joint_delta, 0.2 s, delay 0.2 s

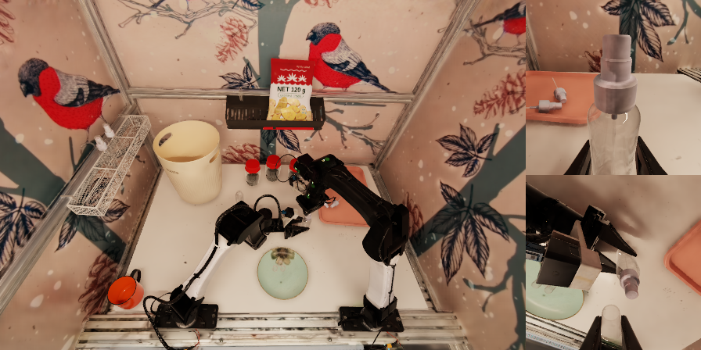R joints 32 114 109 -85 -2 -3, 317 -105 177, -2 3 -100, 57 -82 -4, 16. L joints -37 148 66 85 50 -1, 335 -117 48, 5 -100 2, -100 -5 -1, 34. Camera -153 78 916, 66 -1 -75, 1 -100 3

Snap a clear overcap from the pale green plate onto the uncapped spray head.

R482540558470517530485 L499498494491491503479
